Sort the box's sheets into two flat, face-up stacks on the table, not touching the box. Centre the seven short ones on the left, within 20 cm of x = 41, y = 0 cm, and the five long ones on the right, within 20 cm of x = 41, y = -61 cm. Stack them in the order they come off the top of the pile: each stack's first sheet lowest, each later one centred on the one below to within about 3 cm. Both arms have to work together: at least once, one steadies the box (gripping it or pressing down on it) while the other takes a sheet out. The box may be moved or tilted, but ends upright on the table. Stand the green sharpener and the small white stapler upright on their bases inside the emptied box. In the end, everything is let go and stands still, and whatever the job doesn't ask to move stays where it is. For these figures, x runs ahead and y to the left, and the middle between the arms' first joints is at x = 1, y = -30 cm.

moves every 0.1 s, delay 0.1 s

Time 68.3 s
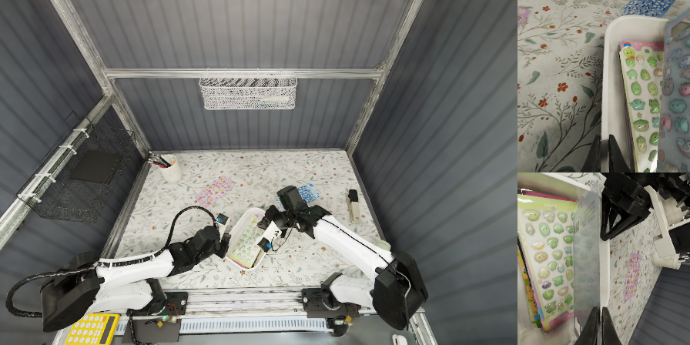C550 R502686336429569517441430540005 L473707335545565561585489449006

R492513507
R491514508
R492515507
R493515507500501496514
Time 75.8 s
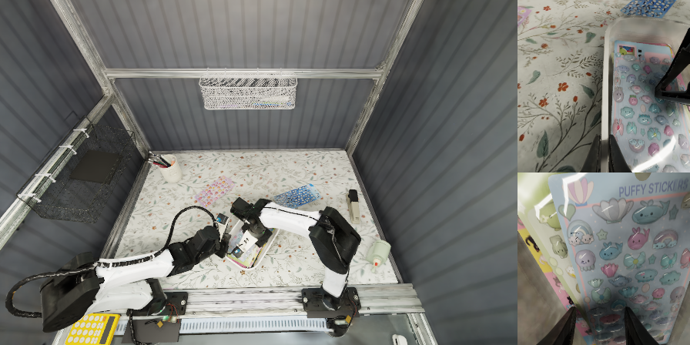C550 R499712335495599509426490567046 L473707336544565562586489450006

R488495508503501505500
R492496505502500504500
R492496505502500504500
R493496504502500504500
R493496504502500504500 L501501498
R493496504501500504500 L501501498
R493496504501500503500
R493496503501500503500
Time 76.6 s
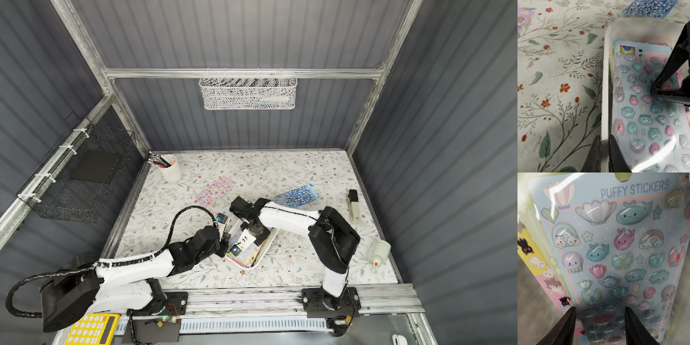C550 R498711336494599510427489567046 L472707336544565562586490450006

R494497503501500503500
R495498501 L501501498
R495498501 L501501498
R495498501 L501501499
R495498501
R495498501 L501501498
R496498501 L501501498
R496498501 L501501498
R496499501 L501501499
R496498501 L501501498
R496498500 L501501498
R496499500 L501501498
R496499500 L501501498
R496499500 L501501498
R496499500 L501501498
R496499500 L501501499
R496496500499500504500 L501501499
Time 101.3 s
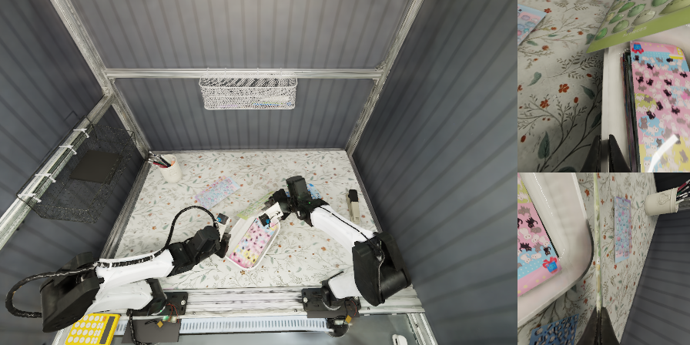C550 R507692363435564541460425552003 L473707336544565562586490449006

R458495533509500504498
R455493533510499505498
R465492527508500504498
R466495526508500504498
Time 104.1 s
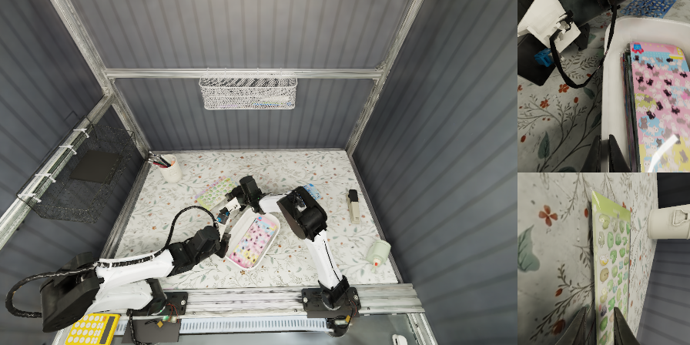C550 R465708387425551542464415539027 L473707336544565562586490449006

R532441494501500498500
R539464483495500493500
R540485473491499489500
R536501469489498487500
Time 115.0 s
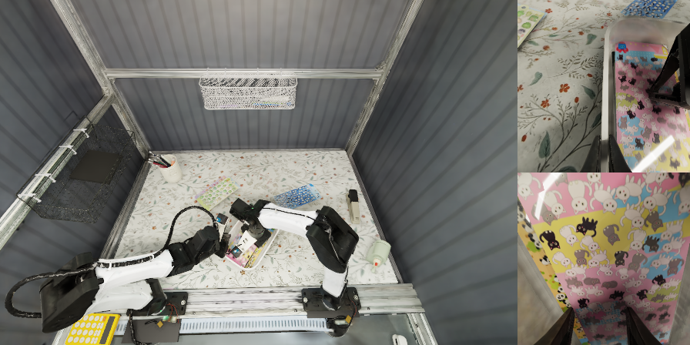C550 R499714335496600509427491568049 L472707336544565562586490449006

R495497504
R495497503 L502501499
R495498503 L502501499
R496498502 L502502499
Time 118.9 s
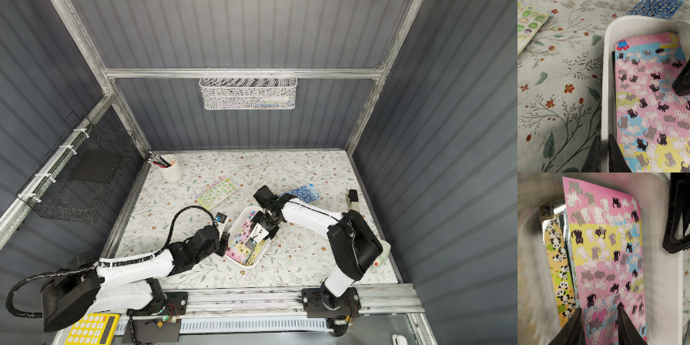C550 R498706335453588495425463555031 L471707337542565564587491452006

R487491512519498519500 L502500497
R495500508515501514495 L496500503500497500494
R500508504511503510500 L489498512501491500494
R505512500505503504482 L488498512501490500494
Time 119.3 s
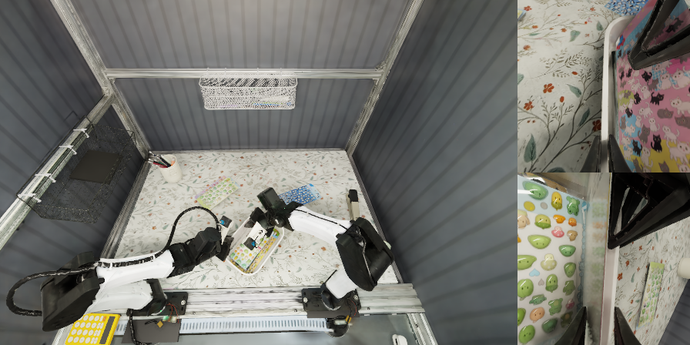C550 R490702342434574512435436541025 L475708333549566557581490443006

R510513495501503499484 L490498510501491500494
R512507494499502498482 L493498508501493500494
R512503493499502497491 L497499504501497500494
R515492489498502497500
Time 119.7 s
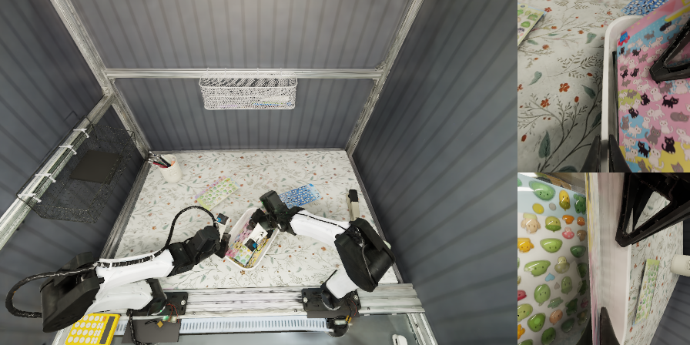C550 R491703343433573515437434540002 L472707336544565562586491449006

R519482486497502497500
R525473483496502497500
R531472478494502496500
R532474479495502498499
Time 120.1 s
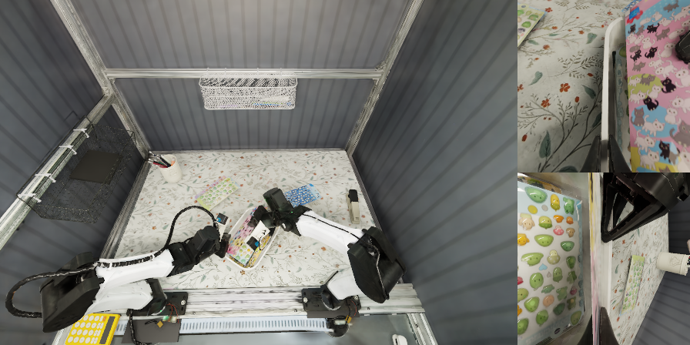C550 R494692342430569519440429537002 L472707336544565562586491449006

R531476478496501499499
R524495477493500497499
R517507478491499495498
R512513482490499495498
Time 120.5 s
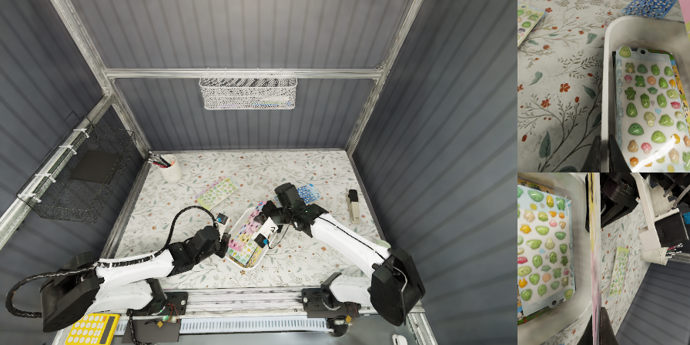C550 R499683341428565524444425534002 L472707336544565562586491449006

R511514483490499495498
R511514483490499495498
R510514484491500494498
R510514485492500494498
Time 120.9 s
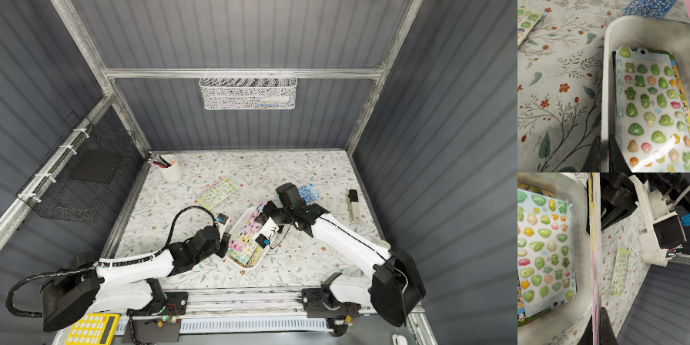C550 R499683340427565521443425535002 L472707336544565562586490449006

R510513488493501494498
R509512491494501495498
R507510493495501496498
R504508496497501497498
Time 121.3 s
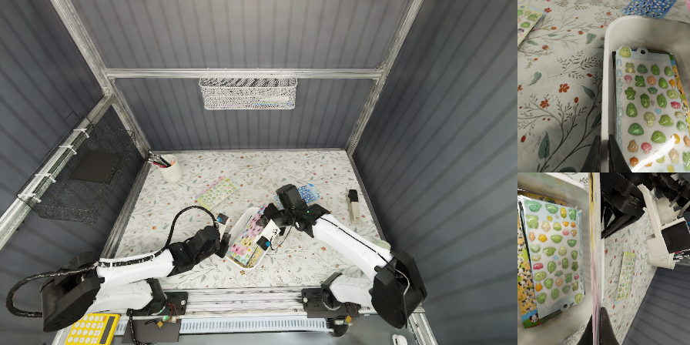C550 R501685337429569517441429539002 L473707336544565562586490449006

R503505498
R502504500
R501503501
R501503501
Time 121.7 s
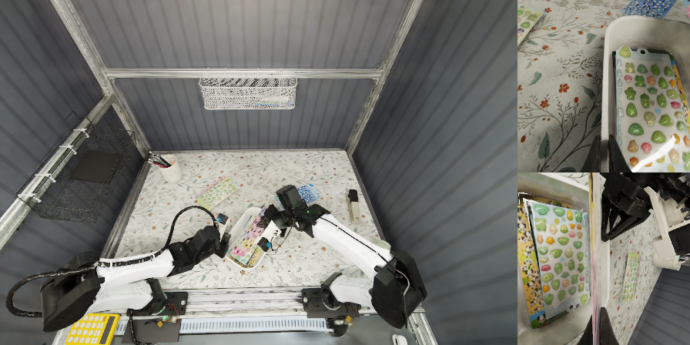C550 R501685337430569517440430539002 L473707336544565562586490449006

R501503501
R501503501
hold
hold
hold
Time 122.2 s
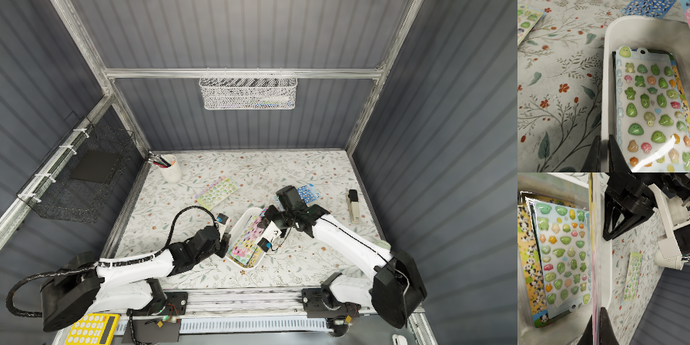C550 R502686337431570517440431540002 L473707336544565562586490449006

R499499501
R499499501
hold
hold
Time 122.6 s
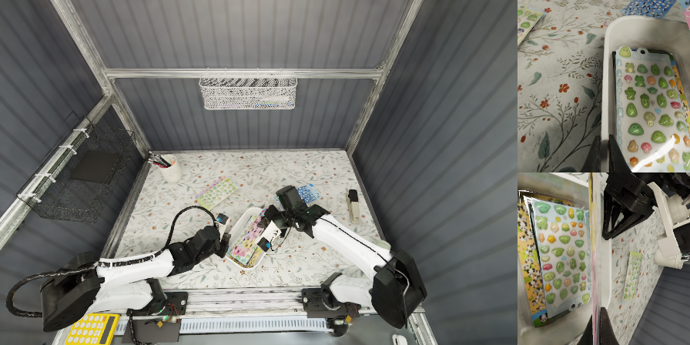C550 R501686337431570518440430540002 L473707336544565562586490449006

hold
R511501510500503501498
R522501521500507501498
R525502523500508501498
R524501523501506502498
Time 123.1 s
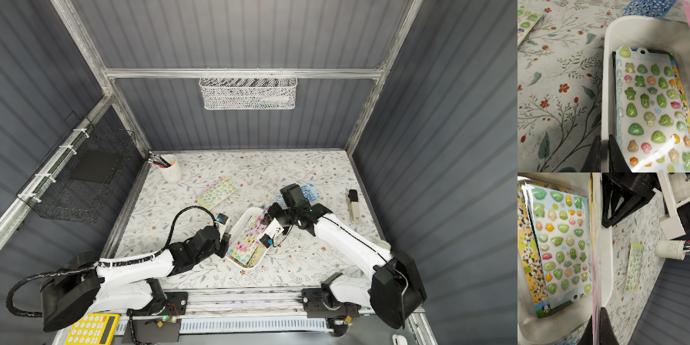C550 R508686343433570525444430546002 L473707336544565562586490449006

R524502522501505502498
R526503525501505503498
R517504517500502502498
R516506517500502502498
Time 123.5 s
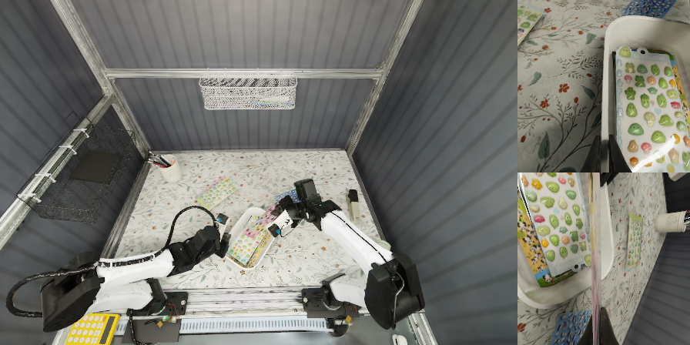C550 R518687352435568533451429551002 L473707336544565562586490449006

R518505520500503502498
R525505527500506503498
R519504522500504503498
R517504522501503503498
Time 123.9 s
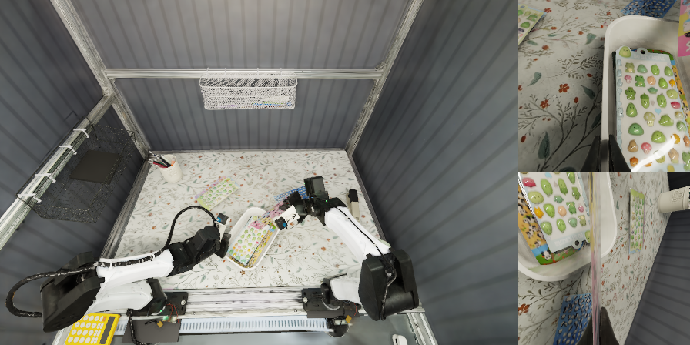C550 R526689359438569539457429556002 L473707336544565562586490449006

R518504525502503503498
R523506530502505503498
R518503525503503503498
R516502526504503503498
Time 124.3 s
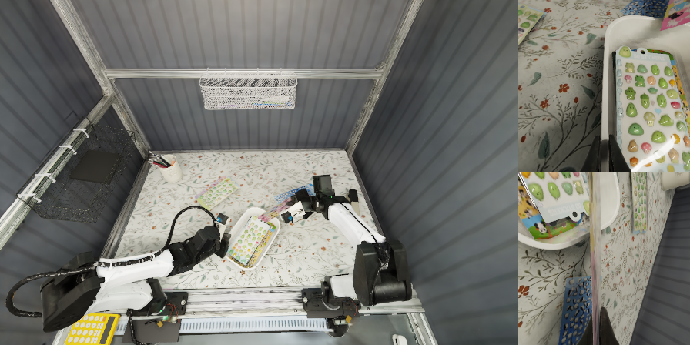C550 R534693365441569543463430561002 L473707336544565562586490449006

R518501529505504503498
R523506534504506503498
R517503527503504503498
R516502528504503503498
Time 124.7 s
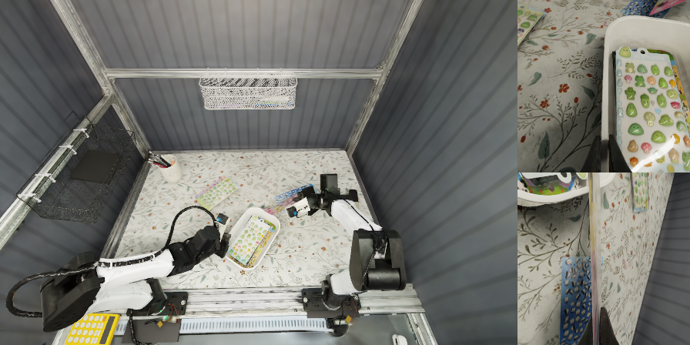C550 R542697373445567549469429563002 L473707336544565562586490449006

R518501530504504503498
R524505535504506503498
R520504529503505503498
R519506529503505503498
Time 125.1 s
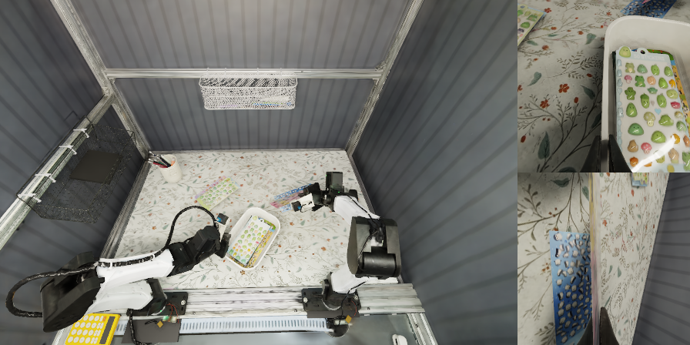C550 R550700381448566555474427564002 L473707336544565562586490449006

R519508531503506504498
R521511533502507504498
R515519532502505503498
R507523530502503503498
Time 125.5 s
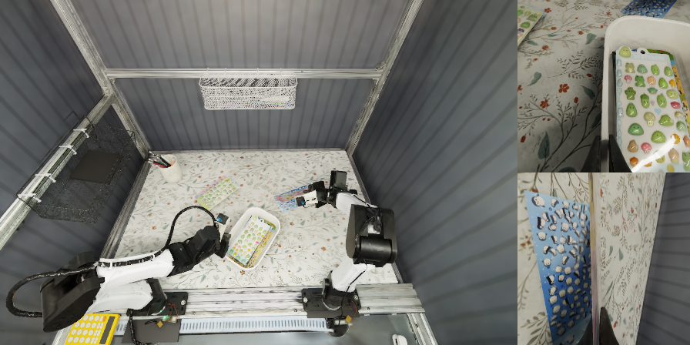C550 R556706388452565558481427565002 L473707336544565562586490449006

R501527527503501502498
R498528525503500501498
R497514521503500501514
R497503517503500501512
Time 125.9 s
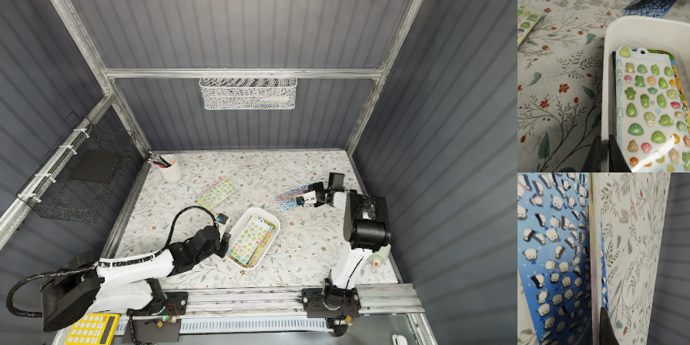C550 R557713394452563561482425564004 L473707336544565562586490449006

R497504504500500501519
R499505498500499500510
R502508485500499500508
R505511473
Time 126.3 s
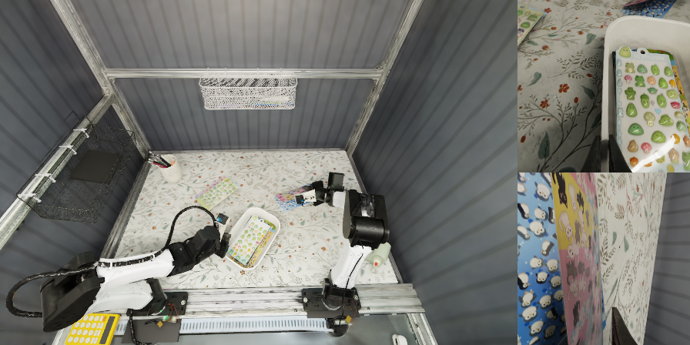C550 R557714394452563561483425564023 L473707336544565562586490449006

R507508464
R510497467502498500500
R507492474504497500500
R503492479503496500500
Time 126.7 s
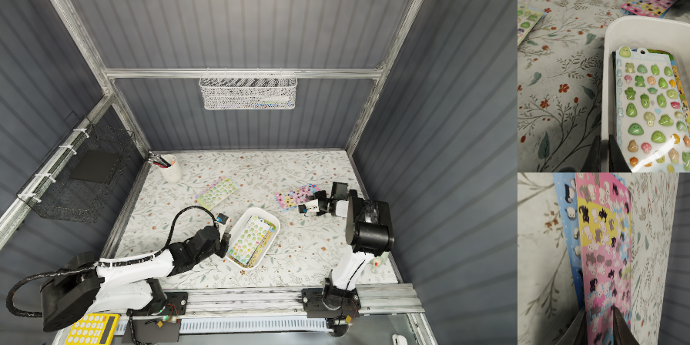C550 R561717382454565561484427566024 L473707336544565562586490449006

R498479484500495500500
R497465487497495499500
R487458482493493497506
R480457478490492494506
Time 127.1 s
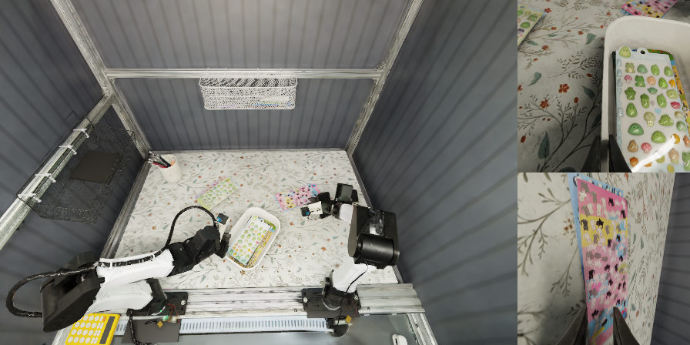C550 R561708379454565561482426565027 L473707336544565562586490449006

R471474469486490491507
R464490462484489489500
R466499461483490488500
R468499463485491487500
